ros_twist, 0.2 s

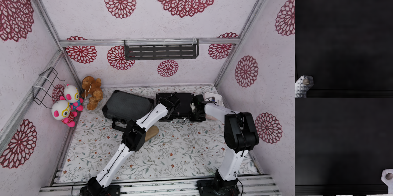R 397 -274 34, 24 -2 -97, -4 -100 1, 25. L 413 -68 35, 27 -1 -96, -5 -100 -1, 25. Camera -95 71 868, 65 -3 -76, -5 -100 0

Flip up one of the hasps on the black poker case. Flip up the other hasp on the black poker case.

right_twist: {linear: {x: -0.016, y: 0.001, z: 0.006}, angular: {x: 0.00, y: -0.01, z: -0.04}}
right_gripper: {position: 0.020}
left_twist: {linear: {x: -0.011, y: -0.001, z: 0.003}, angular: {x: -0.02, y: -0.01, z: -0.04}}
left_gripper: {position: 0.020}
